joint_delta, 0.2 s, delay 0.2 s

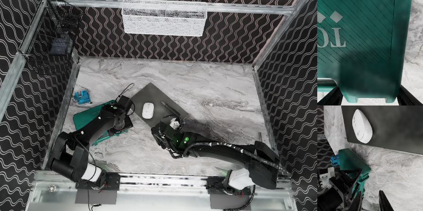R joints 66 89 57 -16 16 107, 213 53 134, 52 48 -70, -52 -48 -71, 25. L joints -23 85 52 -50 -8 -49, 252 229 57, 15 9 -99, 46 -89 -1, 74. Camera -110 44 989, 47 -1 -88, 3 -100 2

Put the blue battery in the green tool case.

R500500500500500500499 L499502502496506498519
